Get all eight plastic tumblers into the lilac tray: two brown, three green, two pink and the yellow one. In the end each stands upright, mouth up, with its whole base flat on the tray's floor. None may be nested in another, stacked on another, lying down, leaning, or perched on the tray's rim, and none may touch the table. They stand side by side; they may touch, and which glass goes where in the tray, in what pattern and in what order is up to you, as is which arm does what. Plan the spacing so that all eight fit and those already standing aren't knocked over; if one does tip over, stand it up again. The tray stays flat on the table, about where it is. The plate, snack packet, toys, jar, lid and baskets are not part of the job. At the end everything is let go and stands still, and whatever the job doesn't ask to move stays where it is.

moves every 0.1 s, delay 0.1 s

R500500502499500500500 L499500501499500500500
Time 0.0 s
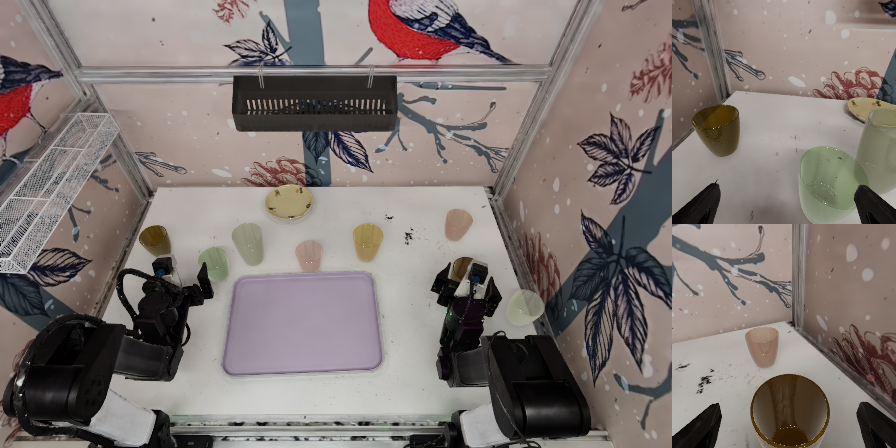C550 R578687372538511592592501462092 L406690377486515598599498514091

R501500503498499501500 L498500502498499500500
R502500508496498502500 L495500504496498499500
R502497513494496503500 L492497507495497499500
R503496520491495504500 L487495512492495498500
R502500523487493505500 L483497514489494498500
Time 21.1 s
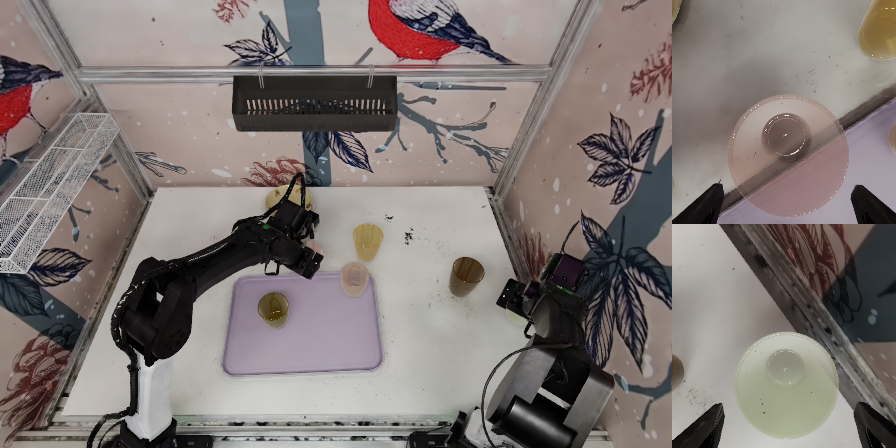C550 R612701354526589539583500444088 L477704390523590538586500449087

R506518511 L511507518503500498500
R504514508 L509504514503500498500
R503510506 L507503511
R502507504 L505503509
R502505503 L504502507
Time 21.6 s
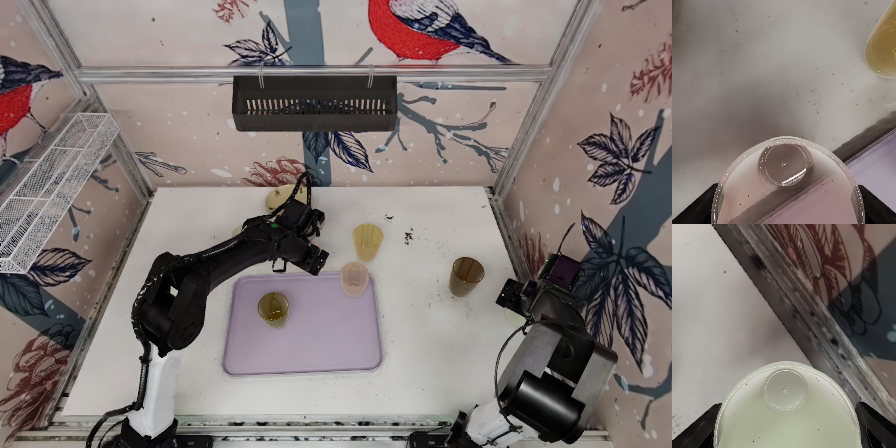C550 R614707358526588539583500444088 L480708394523589539586500449087

R501504502500501500493 L503501506501500499495
R500503501500501500493 L502500504501500499495
R499502501500500500495 L502500504
L501501502
R499502500 L501501502
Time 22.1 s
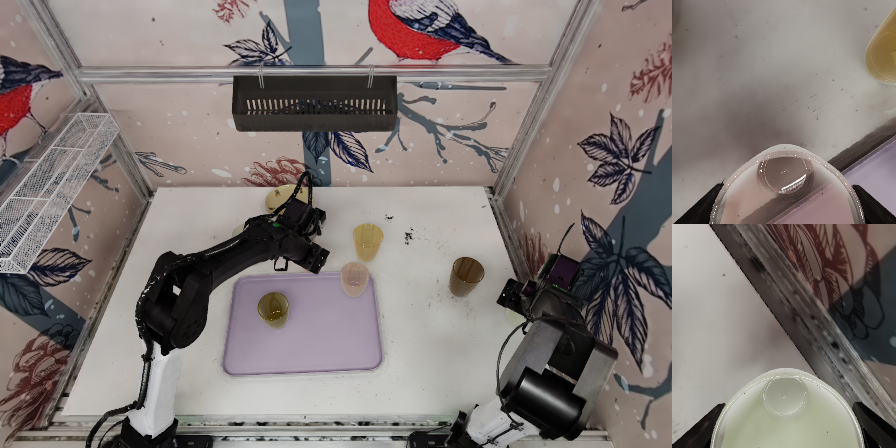C550 R615708359526588540583500444084 L481708396524589540586500449082

R499502499 L501501502
R499502499499501501461 L501501502501500500462
R499502499499501501461 L500501501501500500462
R500502499499501500474 L500501501500500500474
R499502499499501500474 L500501500500500500474
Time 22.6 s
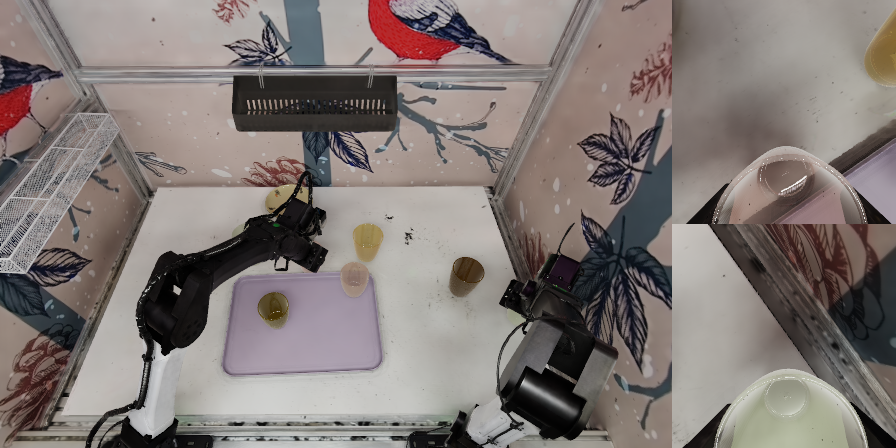C550 R615708359526588540583500444071 L481708396524588540586500449072

R499502499499501501474 L499501500500500500474
R499498499 L499499500
R499495499 L499498500
R496486498 L499495499
R494477498 L500491499
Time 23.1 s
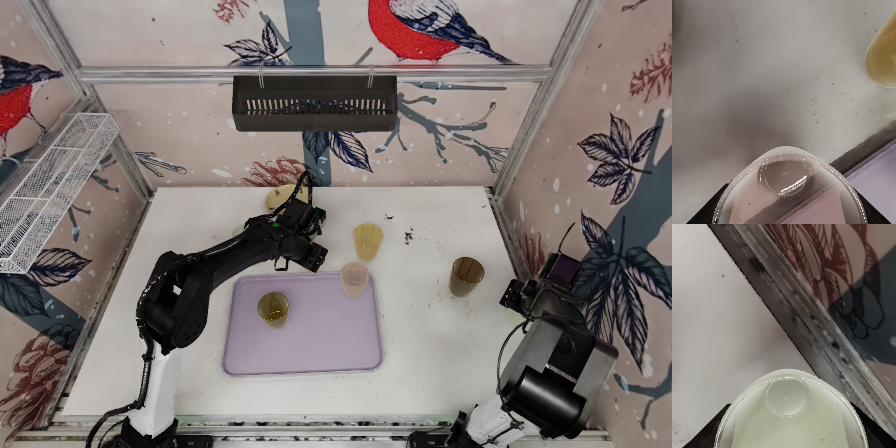C550 R615708359525589539583501444071 L481708396524588541586500449072

R484469497501495499490 L500486499
R473462495502491499490 L500480499
R474466495502491498490 L499481499
R469472493501488499490 L499481497499501501490
R464479491500486499490 L498480495
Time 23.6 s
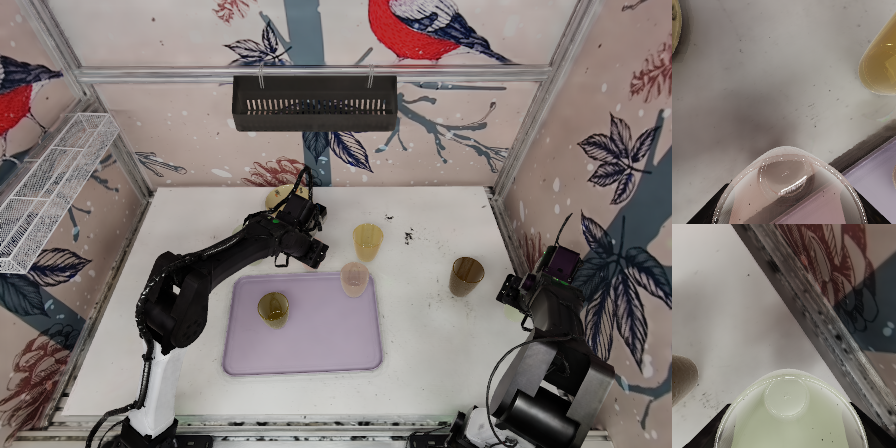C550 R609699358524589540585501448071 L482705397525588541586500449072

R456481490500484500490 L498477495
R451484488500483500490 L498476493500502500490
R449490485499482500490 L497476490
R450496483498482501490 L497474488
R450498482498483501490 L496470486
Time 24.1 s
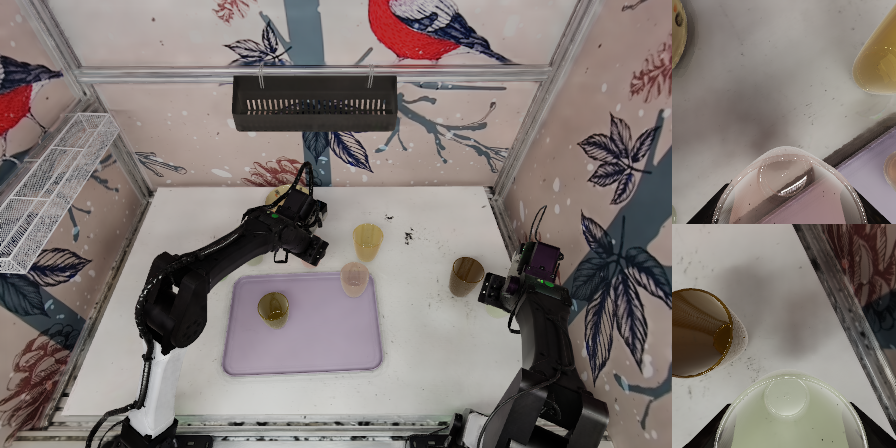C550 R591692356516588545594501467071 L481702396524589539585500448072

R451498483499483500490 L497465484501502499490
R451498484499483500490 L498462483502502498490
R453498484499484500490 L498466480502502499490
R455498483499485500490 L498472477
R456499483499486500490 L496479474
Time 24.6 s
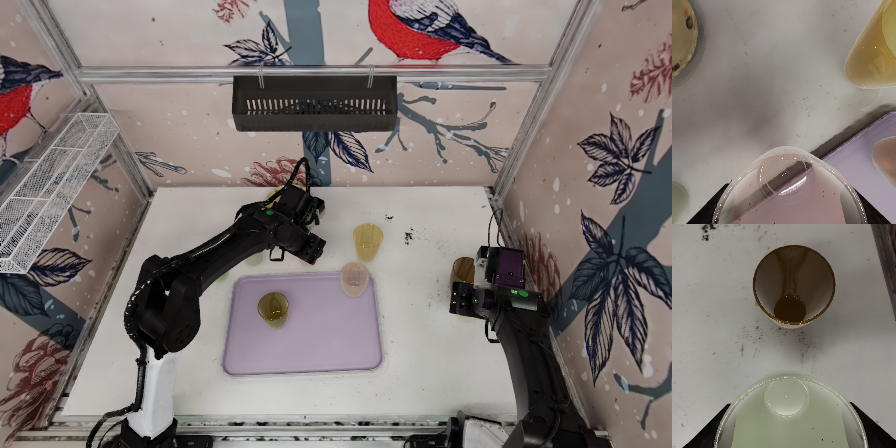C550 R573690353505588548599501487071 L480696394525588540585500448072

R457499482499487500490 L497484471500502500490
R458499483499488499490 L498486472
R460499483499488499490 L498485474
R461499483499489499490 L499485477503502498490
R463498484499489499490 L500485479504502498490
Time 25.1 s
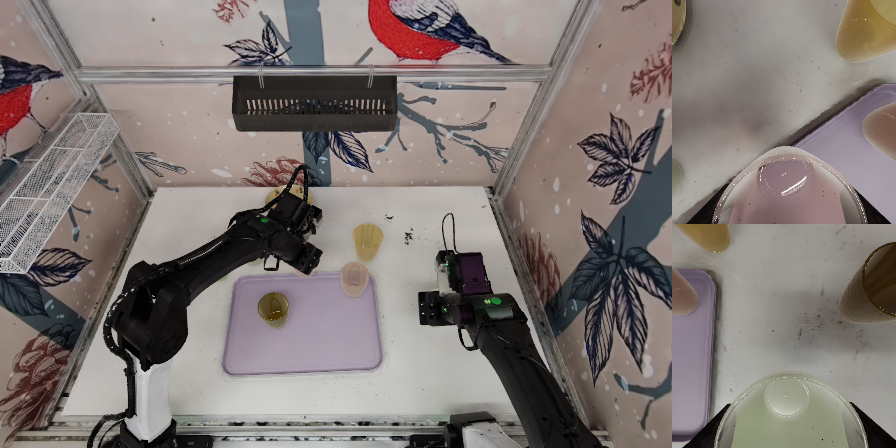C550 R553688349493588547599502510071 L478696386524590537584500446072

R463497485500489499490 L500486480504501498490
R463496486501489499490 L502488482504501498490
R462494488502489499490 L502491483504501498490
R462493490502490499490 L501493484504501497490
R462495493502490499490 L501496486504500497490
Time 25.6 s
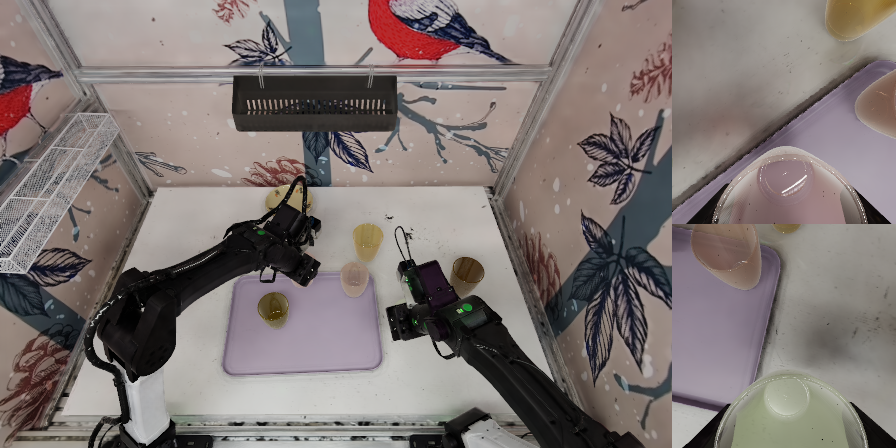C550 R534689342484589542595502532071 L477699378525590536583500444072

R462498494503490499490 L502496489504500497490
R462500495503489500490 L503497492504500497490
R463506497504489501490 L504498494504500497490
R464511499505489502490 L504499495504500497490
R466515500505489502490 L504499496504501497490
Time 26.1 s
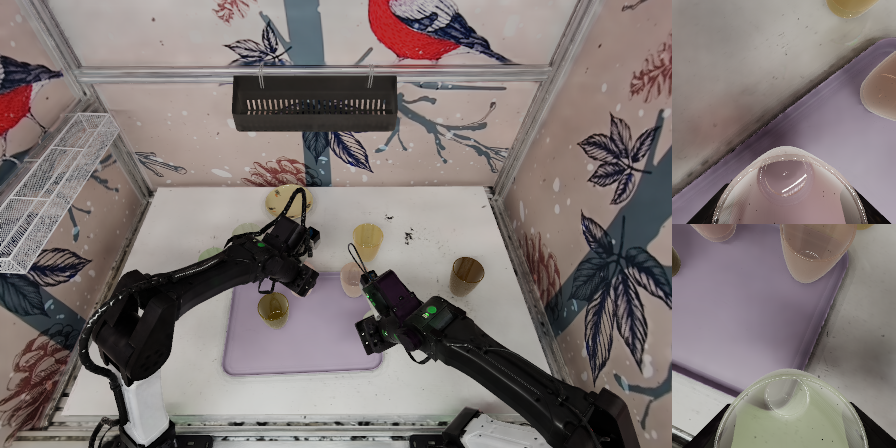C550 R518692338478590537587501549071 L477704376525590536582500443072

R478513501504493502490 L504495497504501497490
R488516502504496501490 L504495497504500498490
R493516503504499501490 L503496497503500498490
R494519501503499501490 L503497496503500498490
R496518501503499501490 L502498495
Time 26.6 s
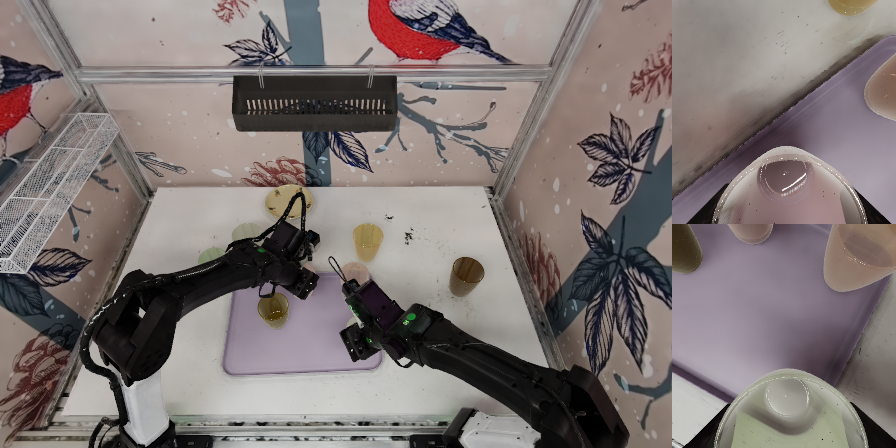C550 R512699337475590536584502554071 L477706376526589537582500443072

R497511502504500501490 L502497496
R498507502504500501490 L502496496
R498506503504500501490 L501497495
R500509502 L501498495
R501510501 L501499494
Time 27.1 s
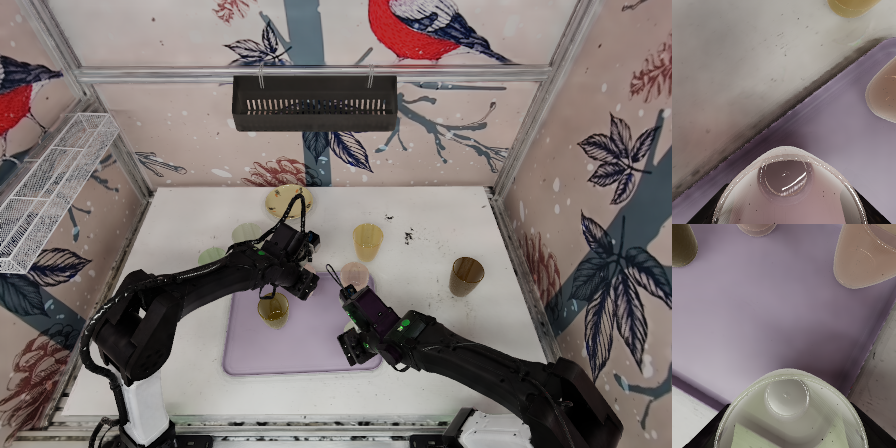C550 R511704338474589537584502554072 L477707377527588539582500443072

R501509501 L500500494
R501507501 L500501493
R501507501 L500502493
R501505501 L499502492
R502503501 L499502492
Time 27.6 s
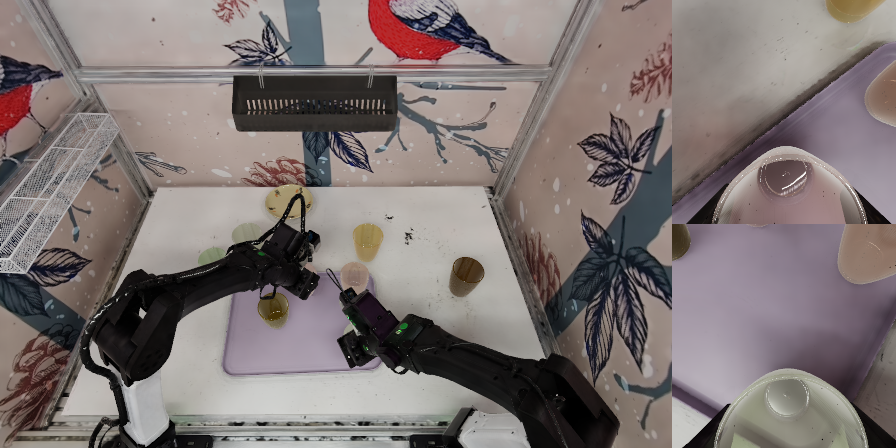C550 R511707338474589538584502554072 L478707377528587540582500443072

R502503500 L499502491
R503503499 L499502491
R503503499 L499502491
R503503498 L499502491
R504503498 L499502492
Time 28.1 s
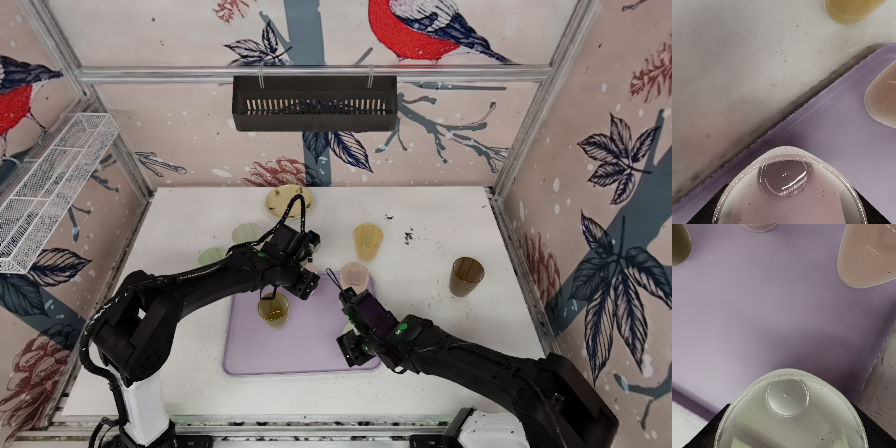C550 R510707338473588539584502554072 L478707377528587541582500443072

R504503497 L498502492497500502490
R504503497 L498502493497500501490
R504503497 L497502494497500501490
R504503497 L497502495
R504503497 L497502496
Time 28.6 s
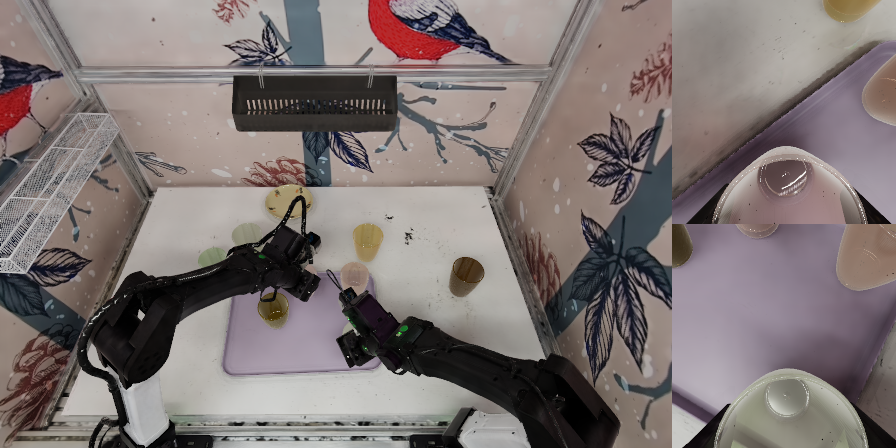C550 R510707338473587540584501554072 L478707376528587540582500443072

R504503497 L498502497
R503503498 L499502498
R503503498 L499501499
R503503498
R503503498
R503503498
R503503498
R502502498
R502502499
R502502499
R502502499
R502502499
R502502499
R502502499499500499517 L500501501500500500517
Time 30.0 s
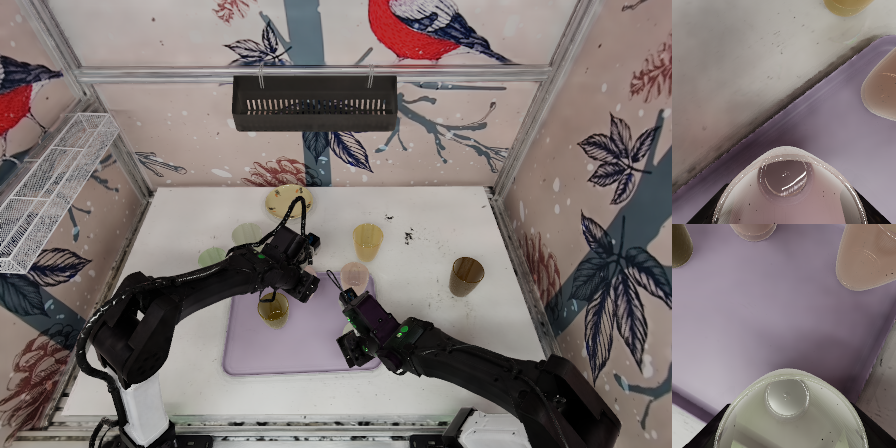C550 R510707338473587540584501554072 L478707375527588539582500443072

R502502499499500499517 L500501501500500500517
R501501499499500499515 L500501501500500500515
R493493506502500504500 L503497506503500499500
R488487510505500507500 L505495508504500498500
R487486511505500507500 L505495509504500498500
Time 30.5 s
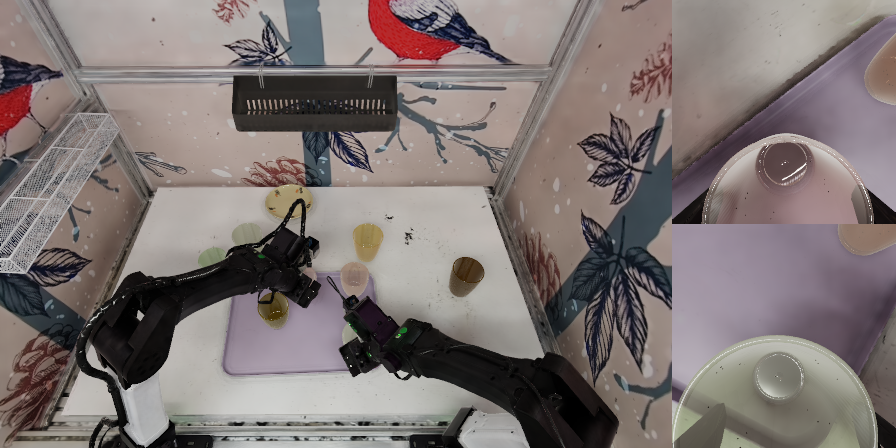C550 R514711335479591535584498554085 L476708373525590535582499443087

R487482510505500506500 L505491508504500498500
R488479509504500505500 L504488507504500498500
R491472507503500504500 L504481506503500499500
R495468504501500503500 L503473506503500499500
R499459500500502502500 L502460506503498499500
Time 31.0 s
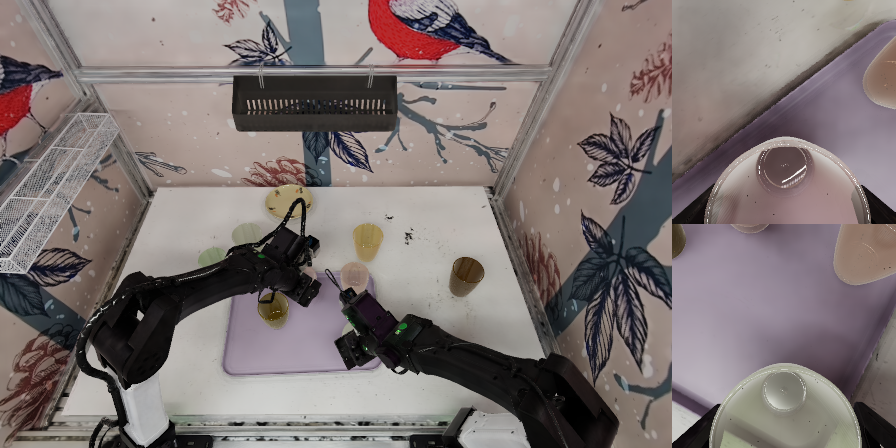C550 R511704339475588539584500554085 L477707374526589536582499443087

R501452498499505501500 L499451504503497499500
R514457501499507500500 L485452501502495499500
R528467504498510499500 L473455499502493499500
R537479504497510497500 L467461498502493499500
R543488508497510497500 L460470501502492499500
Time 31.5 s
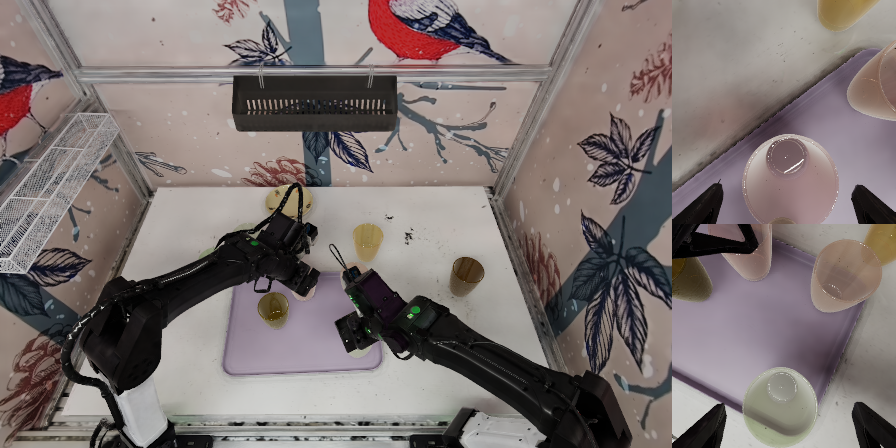C550 R513689341475587543588501548085 L475696375526589538583499444087

R541492509497508498500 L458478500501492500500
R542495511498507499500 L457485497500493500500
R540497511498505500500 L456489496500494501500
R538498512499504501500 L457490496500495500500
R536500511499503501500 L459489497501495500500
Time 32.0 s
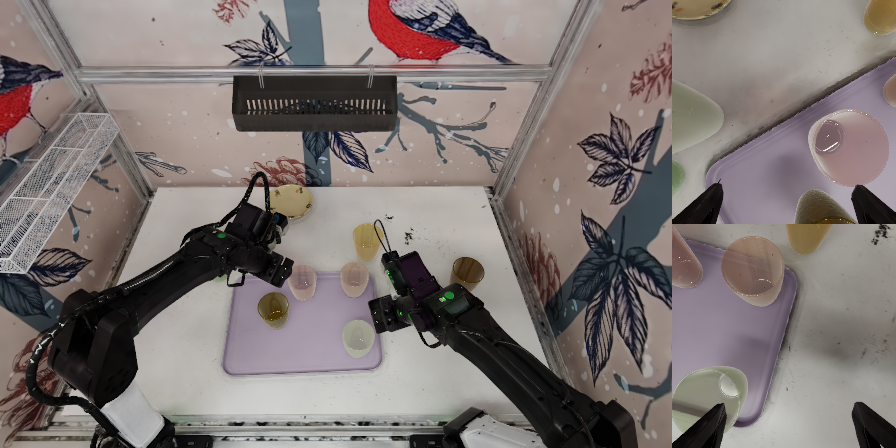C550 R534686349486588545595499531085 L457691376521589541589500455087

R535502511499503501500 L460489497501496499500
R534503511499503501500 L461490496502496499500
R534504513499503502500 L461491496501496499500
R534505515500503502500 L461491496502496499500
R533505517500503502500 L462491498502496499500
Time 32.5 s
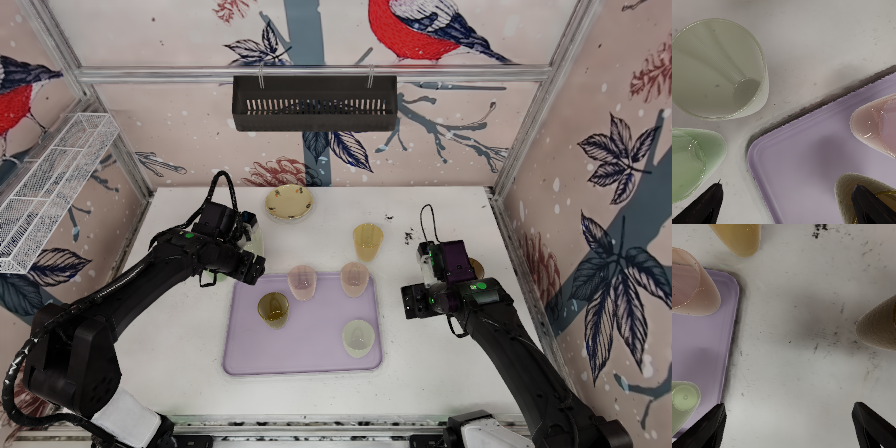C550 R550687354492589546598499519085 L442690377518589542593500462087

R532504518501502502500 L462492497502497500500
R532502520501502502505 L463494498502497500500
R533499522502503502505 L463496498502497499500
R531496524503503502500 L465497498502497499500
R519495519504501502500 L476494499
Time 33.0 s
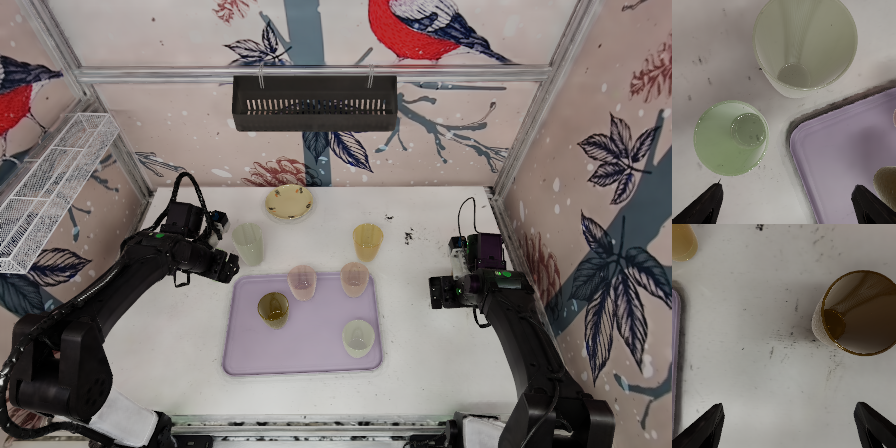C550 R567690359497590544600499508088 L426691377514589543595499470087

R516495517504500502500 L482494501503499499500
R514496515503500502500 L486495502504500499500
R515496515503500502500 L485497503504499499500
R514497514503501502500 L485498503503499499500
R507496510503499502500 L491495503504500499500
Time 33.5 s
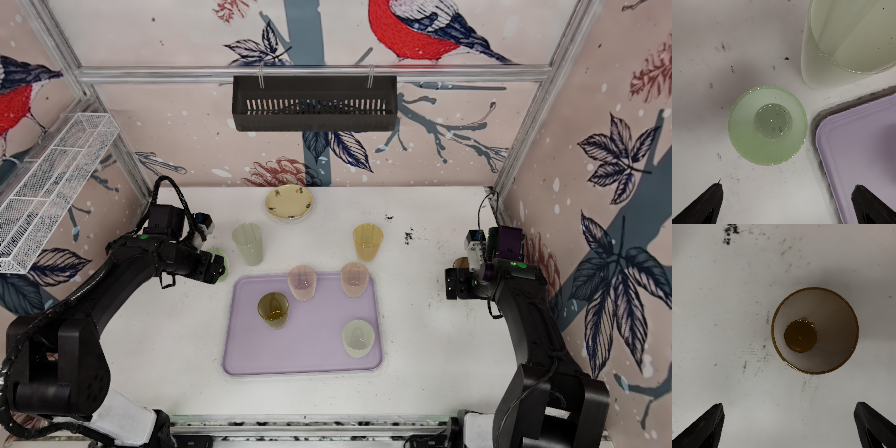C550 R577691364500589545600499502088 L417693377513589543597499474087

R505496510502499502500 L494497504503500499500
R504496510502498502500 L496499504503500500500
R505497510502499502500 L496501504
R506498509502499502500 L495503504
R504497508502499502500 L494504504
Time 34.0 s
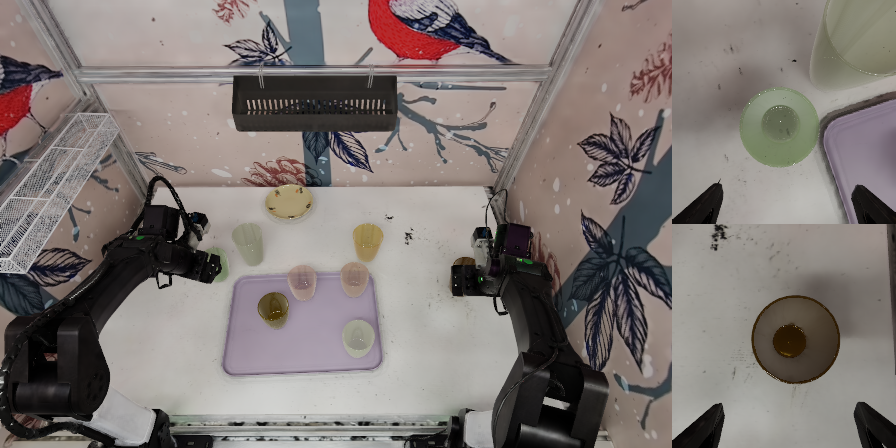C550 R580691366500589545600499501088 L416693378512589544597499474087

R504496509502498502500 L495505504
R504496509502498502500 L497505504
R502497507502498503500 L498503503
R499497506502498503500 L499501503
R497497505502498502500 L499500502
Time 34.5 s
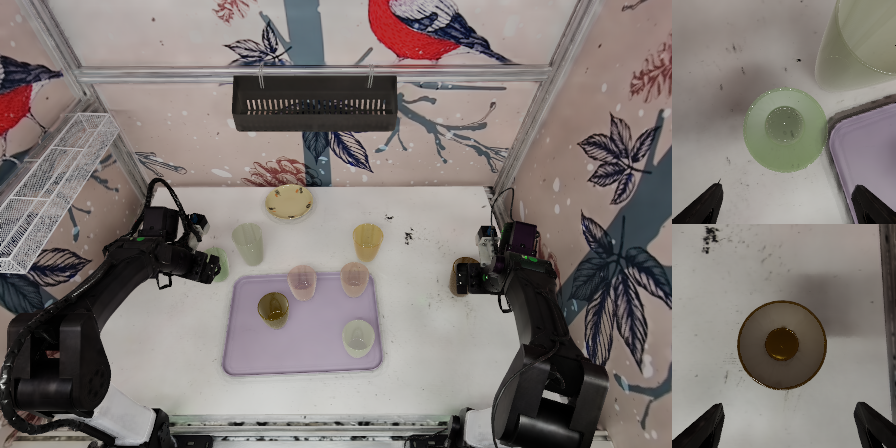C550 R582691367501589545600499501088 L415695379512589545597500474087

R497497505502498502500 L499500502
R497497505502498502500 L499501501
R497497505502498502500 L499501501
R497497505502498502500
R498498504
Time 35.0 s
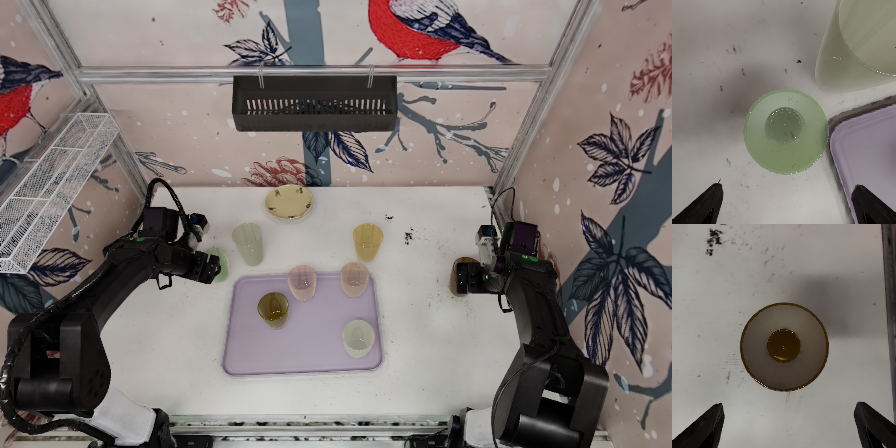C550 R582690367499589546600500502088 L415695379512588545597500474088

R499499502
hold
hold
hold
R501506503 L501506504
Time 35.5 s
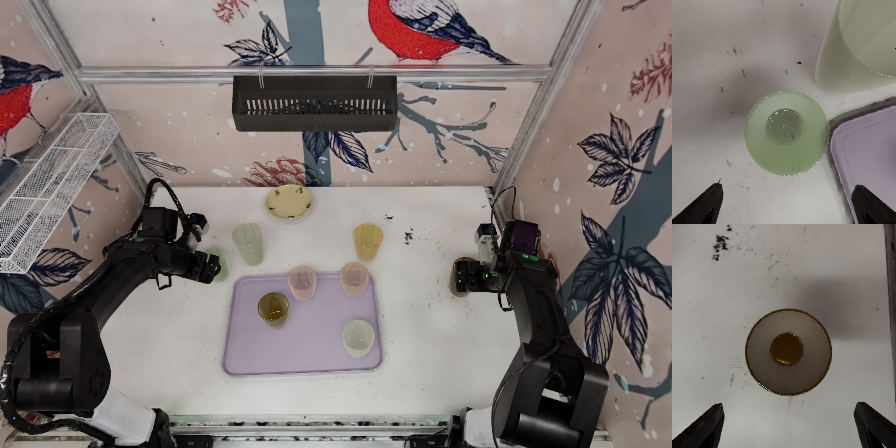C550 R581690368498588547600501503088 L415695379513588546597500474088

R500512507 L502512507
R500522512 L503519512
R500529515 L504523514
R500530515 L505520518
R498529514 L506518520
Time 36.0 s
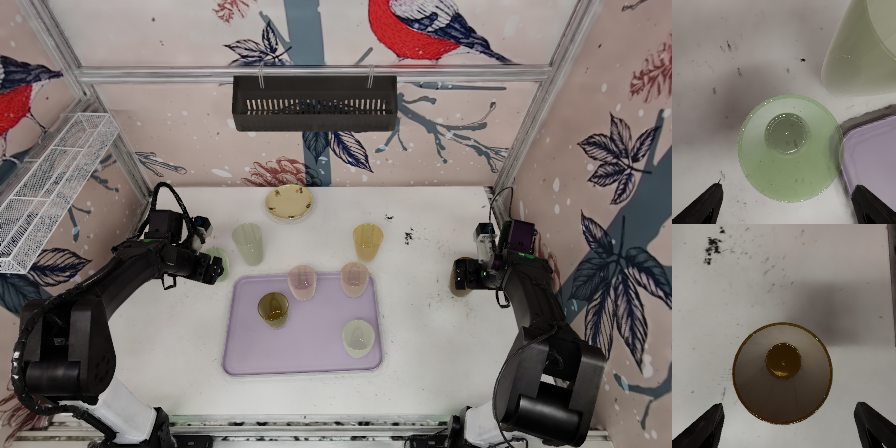C550 R583696373498588547600501503088 L415703382513589544597499474088

R496522514 L506512520
R496518513 L507507520503499500500
R496515509 L507500518503499500500
R498511507 L506496518504499500500
R498507505 L505492517504499500500
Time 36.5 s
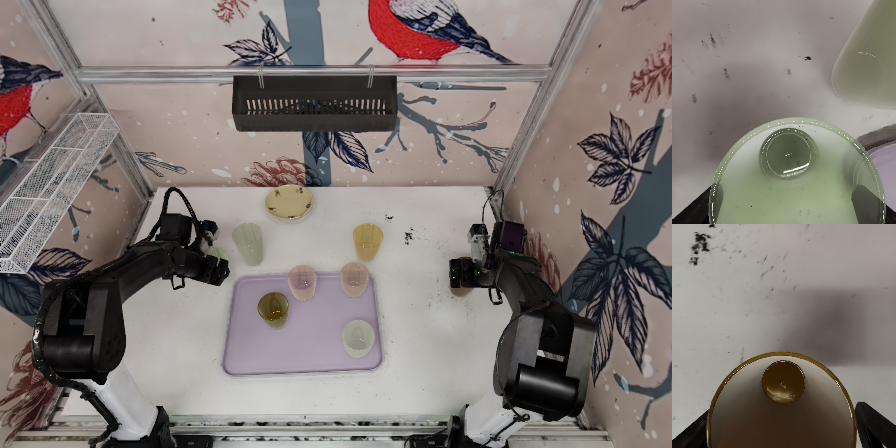C550 R582702378497588547600502504088 L416710386513590542596498473088

R498506504 L505492515504499500500
R498504502499502499495 L505492512503499500494
R498503501499502499495 L505492510503499500494
R498502500 L504492509
R498501500 L504492509
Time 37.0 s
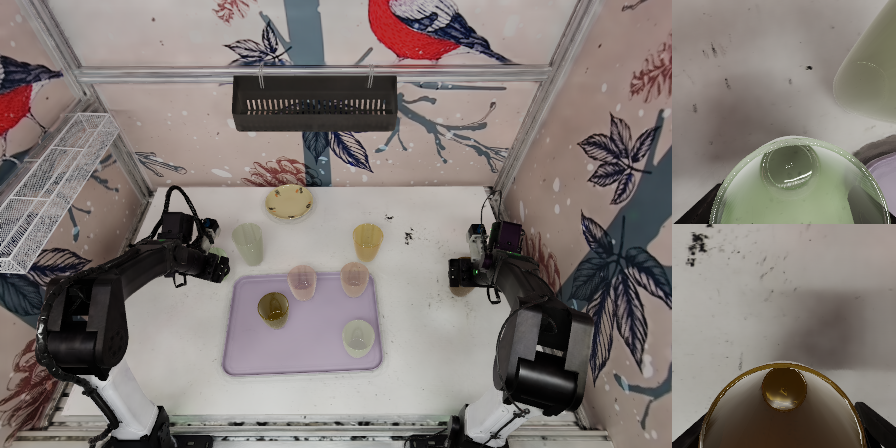C550 R582704379497588547600502503086 L416710388513589544596499473082

R498501500 L504492508
L503493507
R500501500500501499460 L501496504501499501462
R501501500500501500460 L499498502500499501462
R500501500500500500469 L499500500500499501473
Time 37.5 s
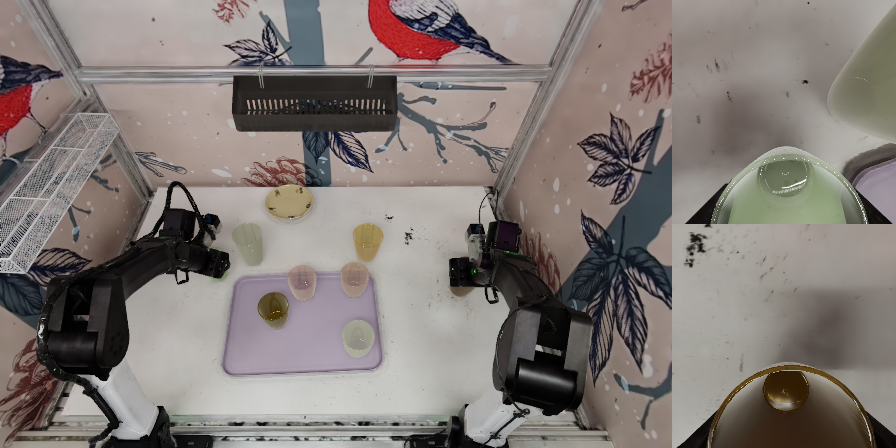C550 R582704379498588547600501502076 L417708390513588546597499474073

R500501500500500500469 L499500499500499500473
R500501500500500500469 L500500499500500500473
R500497500 L500498499
R500494499 L500495499
R499485499 L500489499
R498475499 L500482499
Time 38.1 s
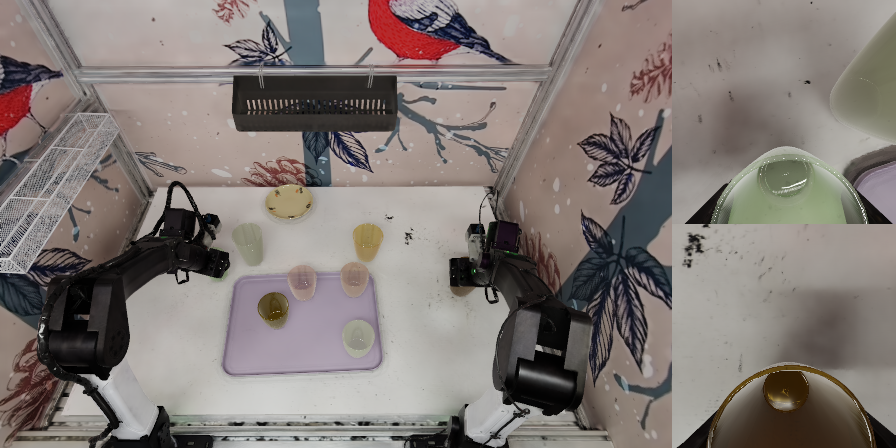C550 R582703379498589546600501502076 L417708390513588546597499475073

R492462498500498500490 L502472496
R485452494500497500490 L503464493
R469447487500495500490 L507457483500502500490
R457446481500494500490 L511451475
R452459477499494501490 L513458470501503500490
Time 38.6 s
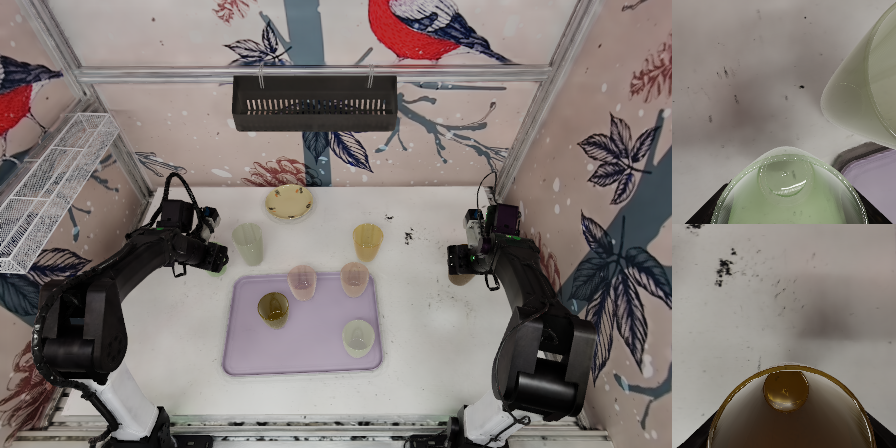C550 R574688381496588548600500507076 L418698389513588545596500474073

R455472476498496501490 L514468467
R460482477497498500490 L513479466
R476488482 L508491472
R476487484499500500490 L507498470496501500490
R474485486 L508499469497501500490
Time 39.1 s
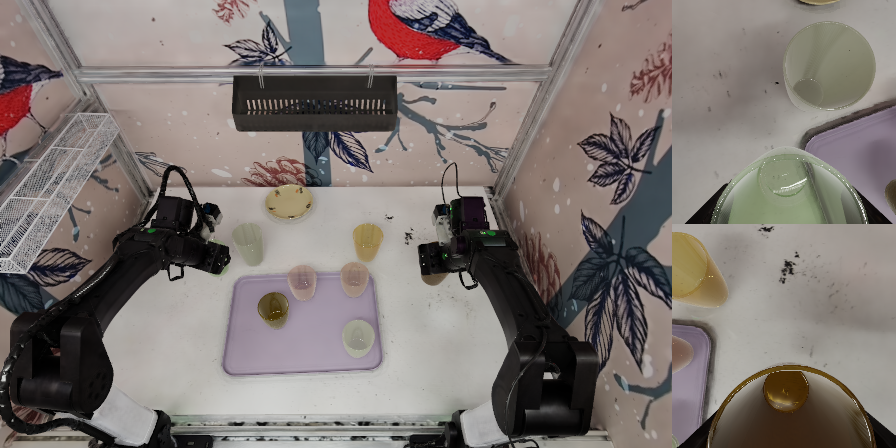C550 R558683375492589545599501515076 L424688381514587547596500471073

R464483485502499500490 L511498463
R474484488 L509496471
R477485488502500500490 L509496472
R475486487502500500490 L508499472499500500490
R465486485502499499490 L511502466
